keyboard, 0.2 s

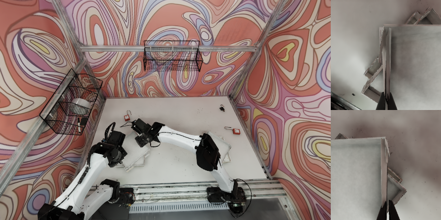R -139 758 396, -39 87 30, 72 8 69, 4. L -261 771 289, -14 96 25, 73 -7 68, 4. Camera 871, 1 77 64, 100 -1 0

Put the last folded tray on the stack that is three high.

R> f4 x4 L> f3 w1 x4
